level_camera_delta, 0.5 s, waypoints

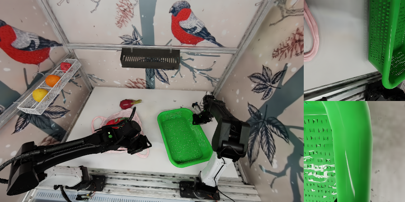R 301 740 414, -18 98 11, 96 15 22, 21. L -34 663 224, 59 80 10, 79 -60 13, 56. Camera 814, 0 77 64, 100 0 0

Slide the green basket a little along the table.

R517498449501552497497 L500500500500500500499
